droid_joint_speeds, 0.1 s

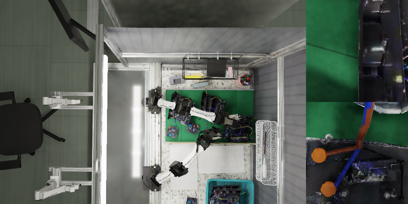R joints 43 136 123 -51 19 33, 437 53 104, 50 6 -86, 12 -99 1, 43. L joints -16 129 115 -39 -9 -31, 568 166 142, 61 -2 -79, 23 -95 20, 3. Camera 19 247 1993, -2 3 -100, 100 0 -2

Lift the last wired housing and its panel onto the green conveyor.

[-0.01, 0.02, -0.18, 0.19, -0.02, 0.00, 1.00, -0.01, 0.00, -0.23, 0.21, -0.02, 0.01, 1.00]
